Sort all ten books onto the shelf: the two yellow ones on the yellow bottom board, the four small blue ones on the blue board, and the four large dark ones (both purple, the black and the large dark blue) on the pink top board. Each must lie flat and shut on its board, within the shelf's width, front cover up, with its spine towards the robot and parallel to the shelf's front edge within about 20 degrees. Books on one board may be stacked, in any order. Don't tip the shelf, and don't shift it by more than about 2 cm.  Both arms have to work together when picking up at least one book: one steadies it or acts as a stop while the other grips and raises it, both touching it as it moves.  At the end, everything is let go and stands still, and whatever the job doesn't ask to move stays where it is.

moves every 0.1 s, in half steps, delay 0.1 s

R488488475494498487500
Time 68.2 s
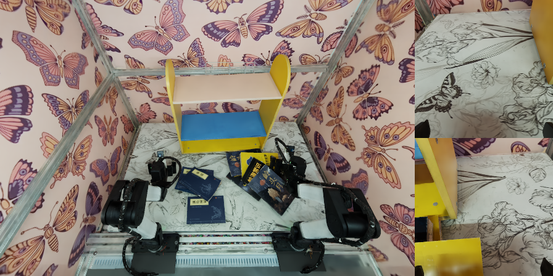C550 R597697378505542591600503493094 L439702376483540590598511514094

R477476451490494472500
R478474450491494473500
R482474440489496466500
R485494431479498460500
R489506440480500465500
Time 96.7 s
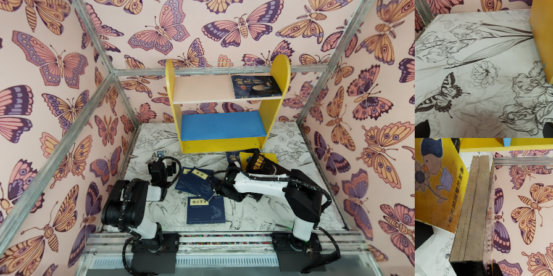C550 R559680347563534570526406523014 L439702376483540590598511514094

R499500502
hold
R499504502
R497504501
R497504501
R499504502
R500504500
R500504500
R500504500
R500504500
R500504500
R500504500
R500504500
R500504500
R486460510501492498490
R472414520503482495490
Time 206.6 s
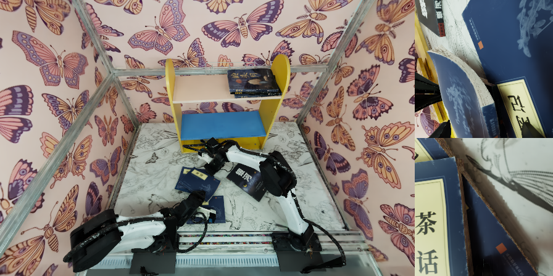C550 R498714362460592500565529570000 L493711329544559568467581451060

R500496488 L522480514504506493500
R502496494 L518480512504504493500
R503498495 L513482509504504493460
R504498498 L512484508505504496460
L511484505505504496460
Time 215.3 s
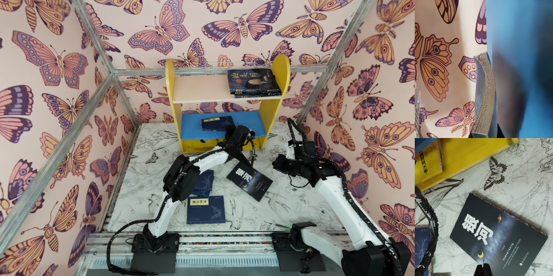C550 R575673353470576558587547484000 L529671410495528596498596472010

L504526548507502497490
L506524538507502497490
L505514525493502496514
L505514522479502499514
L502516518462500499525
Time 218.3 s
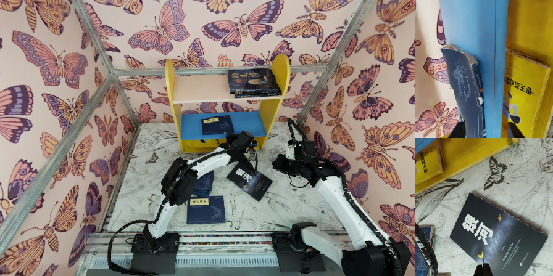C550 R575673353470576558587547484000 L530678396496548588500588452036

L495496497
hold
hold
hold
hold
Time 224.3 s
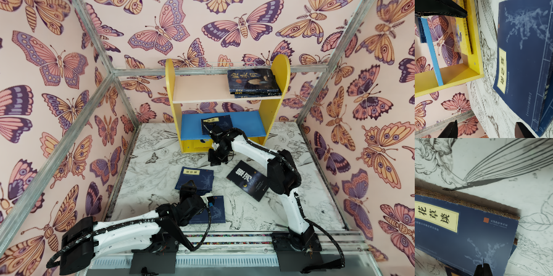C550 R503700367460592498592540500000 L480691335509544589490589456048

L503494502
L503494502
L503494502
L503494502
L502494501
L502496501
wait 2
R490528501 L501514503
R481556500 L499526504
R475576498 L498540506
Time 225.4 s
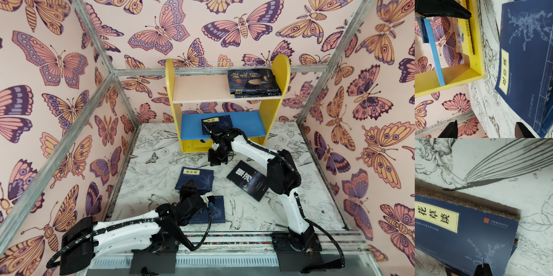C550 R502701367460591498591540500000 L481690336510543590492590457048

R479584496 L496554502
R487562498 L496548499
R492544505 L500546500
R496532507 L500546500
R498528506 L498542499
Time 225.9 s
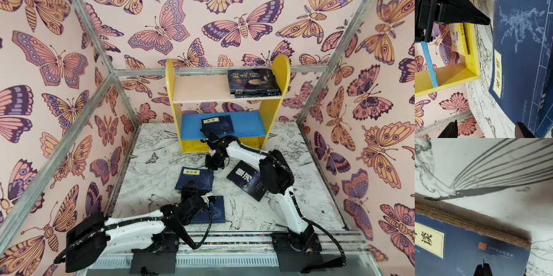C550 R499712366460592497592540500000 L480696337508543590491590458049

R503532502 L499538497
R503532502 L499536497
R506534499 L499538497
R506532499 L498538496
R506526499 L498536496
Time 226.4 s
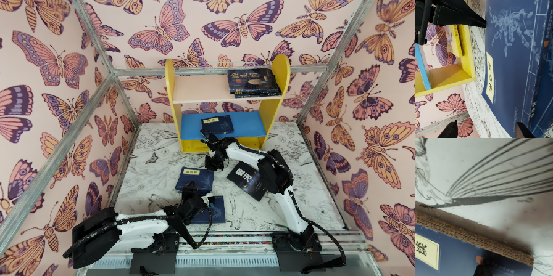C550 R498715366459591498591541500000 L481701338508543590491590458049

R507526497 L498532499
R508526495 L498528496
R509526494 L498526496
R510526495 L498526496
R509526494 L494526494496504502500
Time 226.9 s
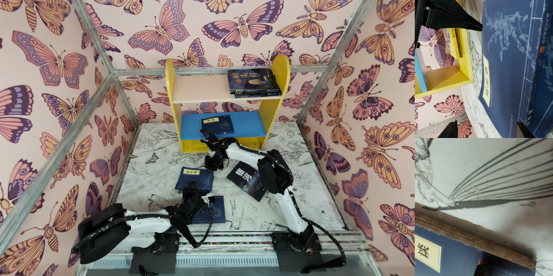C550 R498715367458591499591542501000 L481703339508542590492590458049

R512524493496502495500 L494526491495504504500
R513522492494502494500 L494522491496504502500
R514520490494500494500 L492522490495504504500
R514520490495500492500 L492522490495504504500
R514520490495500492500 L490522489495504504500
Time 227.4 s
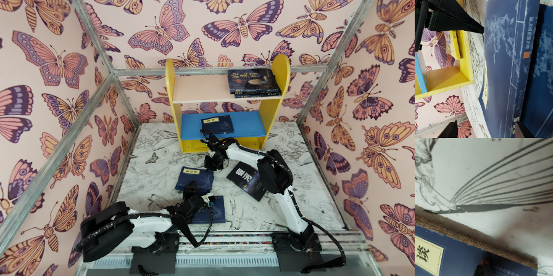C550 R497715367457590500590543501000 L481704340508542590492591459049

R514520490494500494500 L494520491495504504500
R512520489494500494500 L497512493
R512520489494500494500 L501504498
R512518489494500494500
R512518489494500494500
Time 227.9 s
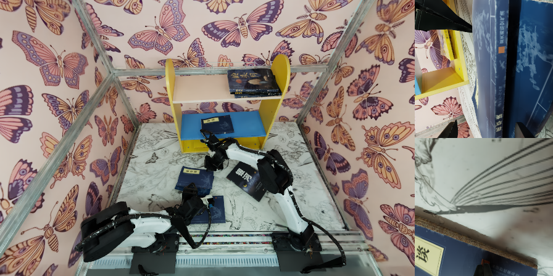C550 R497716368457590500590543501000 L480706339509544589490590457049

R512518489494500494500
R512518489494500494500
R512518489494500494500 L498512499500496500500
R512518489494500494500 L499524502499494497500
R512518489494500494500 L500522512499494497500
R513518487494500494500 L502508525503494495500
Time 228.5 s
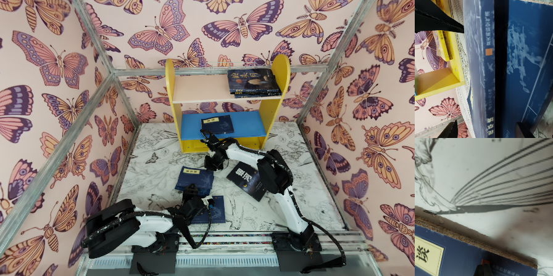C550 R497716368457590500590543501000 L480709339508545589489589456049

R513518487494500494500 L504500534502496494500
R513518487494500494500 L509498537
R513518487494500494500 L514498538
R513518487494500494500 L520498539
R513518487494500494500 L519496529
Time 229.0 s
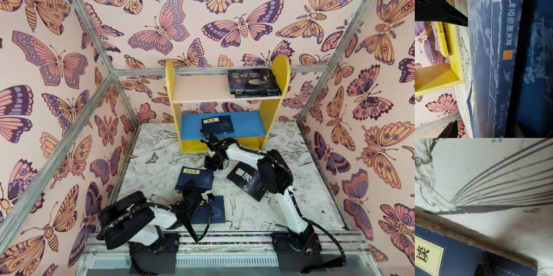C550 R497716368457590500590543501000 L479710345505544590493590456048

R513518487494500494500 L519496522
R513518487494500494500 L517496511500506500460
R513518487494500494500 L516494508500504500460
R513518487494500494500 L514490507501502498471
R514520485493500493500 L516492505501502498487
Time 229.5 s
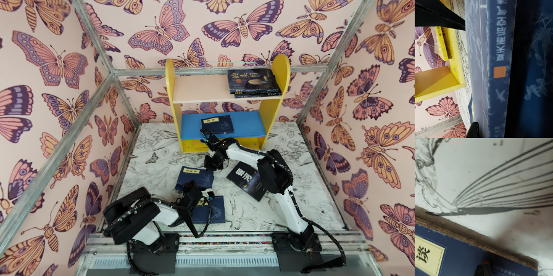C550 R497715368456590501590544501000 L480710348505544590492590457013

R515520481491500492500 L512500500497502498489
R516520479491500492500 L512506496494504498490
R515518481491500492500 L509508494498502499490
R516516482491500492500 L507508490501502498490
R518486498491500492500 L505488489513502499490
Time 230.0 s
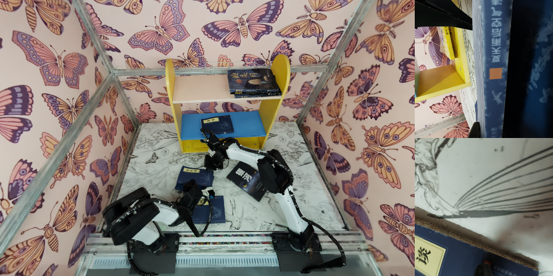C550 R497715369456590502590544501000 L480708349505542591492591458011

R523454513491500492500 L503468488524504496490
R538420508491500492500 L504436491528504497490
R548388503 L501408498532500495490
R553390492 L498410506529496493490
R548390486505498503500 L493438507520492494490
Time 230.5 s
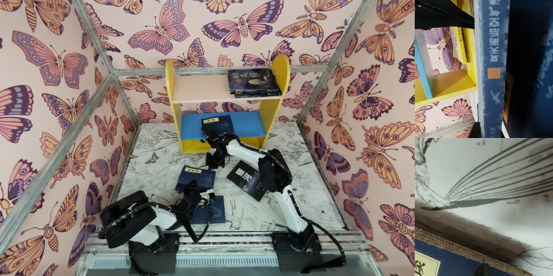C550 R501711368461592496592538498000 L482704346511535593490594466010

R536402481507496504500 L489456510516488494490
R529418481507496504500 L490468508512490496490
R524428489508498505500 L493470507512492496490
R520430494507498507500 L493470507512492496490
R518430498509498508500 L496474507510494495490
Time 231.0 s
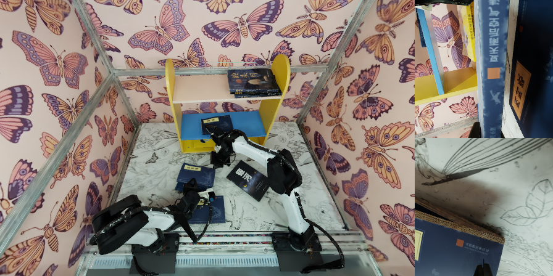C550 R507704364463593494593537498000 L481700346509531595490595470010

R516428501511498509500 L499478504509496494490
R517428499511498509500 L501484503506498494490
R516428498511498509500 L502490501
R512432500511498509500 L502496501
R509436504511500509500
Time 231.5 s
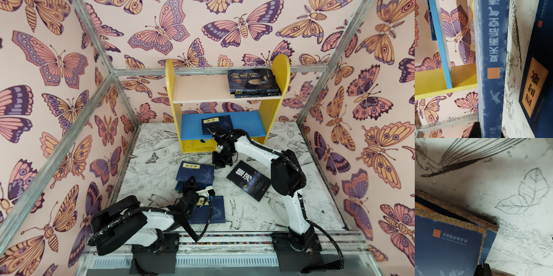C550 R509701362464593494593536498000 L481697347507526596493596474010

R507440507511500509500
R506444509511500509500 L503504499
R506442509511500509500 L503504499
R506442509511500509500
R505448508509500508500
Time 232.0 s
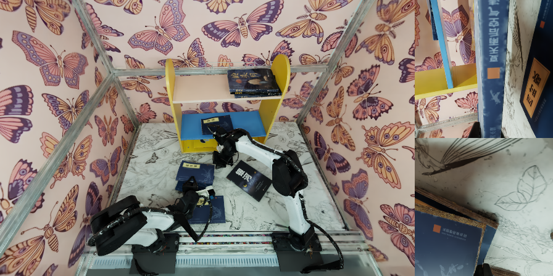C550 R510699362463593495593537498000 L481696347507526596493596474010

R501464506507498507500
R497484501
R494498501
R496500499
R496500502
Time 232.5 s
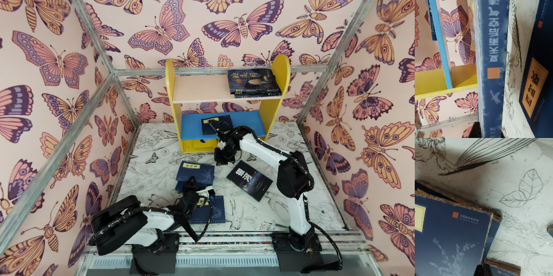C550 R511693363460592498592540500000 L481697347507526596493596474010

R496500502
hold
hold
hold
hold
R499504502
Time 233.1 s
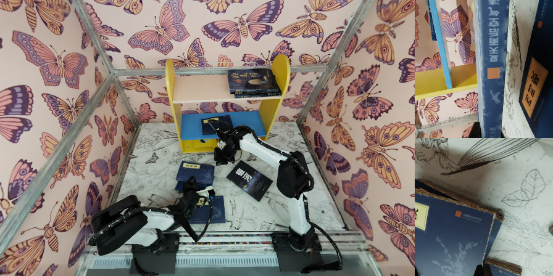C550 R510692363459591498591541500000 L481697347507527596493596474010

R500506500
R500506500
R500506500
R500506500
R500506500
R500506500
R500506500
R500506500
R520498494499516504500
R541488489499530509500
R561478483501544513500
R563446491509552520500
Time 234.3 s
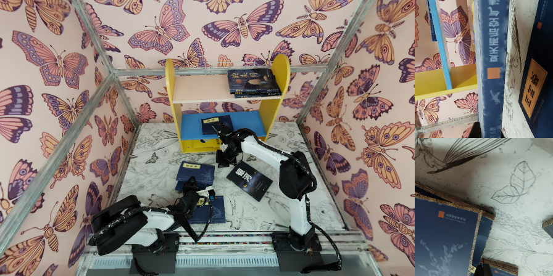C550 R515696361460592497592539493000 L481697347508527596493596474010

R555430500517554525500
R553436503517554525500
R547452505516550520500 L516478513500498500490
R542464508513546516500 L531458525501494498490
R538468508513542513500 L545440534503492499490
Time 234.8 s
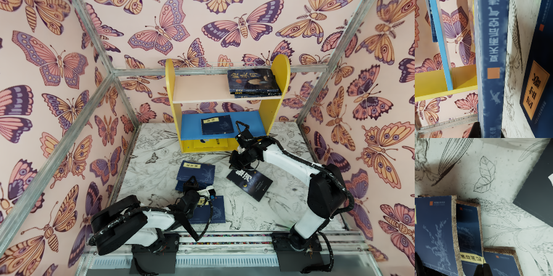C550 R527688357453587514581549468000 L483695348508526596494596474010

R527472510511532512500 L527456525502492501490
R529472510512532510500 L517468521497490508490
R535470509514534512500 L515474524495488511490
R544470502514536512500 L527460532498486511490
R534472506513530509500 L518468524499488509490
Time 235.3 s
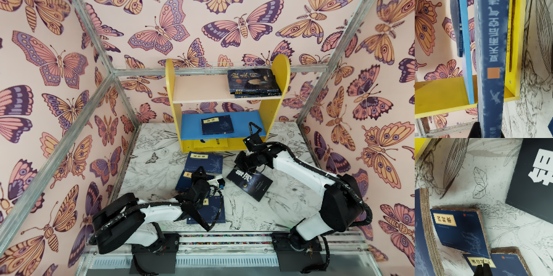C550 R533686355452584524571554455000 L493683355507524597498597477010

R534468510515530510500 L516468523499488509490
R535472509513532509500 L518468524498486511490
R546476503513538509500 L529456533499486509490
R537476505514530507500 L518464524498488506490
R538472508516532508500 L516466523498488506490
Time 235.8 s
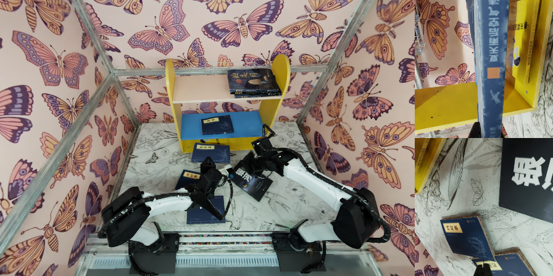C550 R539683353453581535561558446000 L502673362503522598499598478010

R539474509516534508500 L517466525498486511490
R547474505516538508500 L529456533498486511490
R538476508514532507500 L518466524499488509490
R542474508516534508500 L512468529499488509490
R548474507517538506500 L511474538498488511490
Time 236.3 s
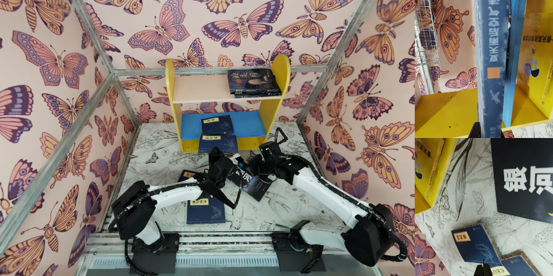C550 R546679352457578546550563440000 L510663368500521598501598479010

R550476504517538506500 L515474546498488511490
R538476508516530505500 L503486562497490508490
R525482514512522503500 L486502577497490508490
R515492514509516501500 L478516588496492509490
R513494513509512501500 L486522591496498509490
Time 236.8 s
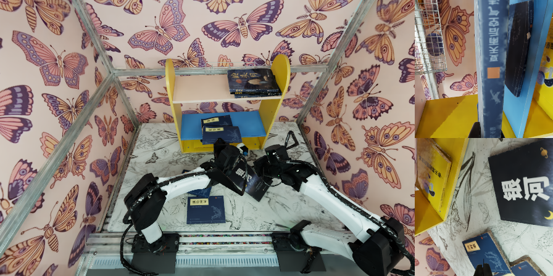C550 R551677351462575555540566437000 L514659379494521598502598479010

R510494511509510501500 L494514589498502506490
R510494511509508501500 L499506590
R506492509508506503500 L501496565
R505488508506504502500 L500498567
R501490506 L499502571
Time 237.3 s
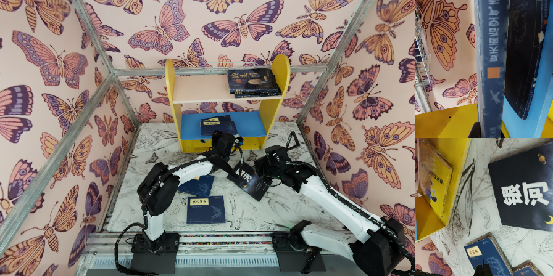C550 R552677352464574557538568437000 L512664395492524597499597476010

R502496504 L499504578
L493520577
L493532572
L498538558
L500538548
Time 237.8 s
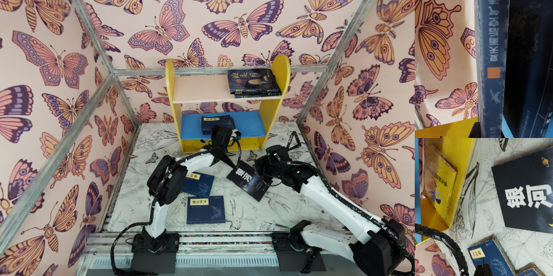C550 R553676353465573559537569437000 L512671409492524597499597476010

L498526532500502500514
L497520522496502499508
L495518516477502502520
L491520513461502501511
L490520508463500502508
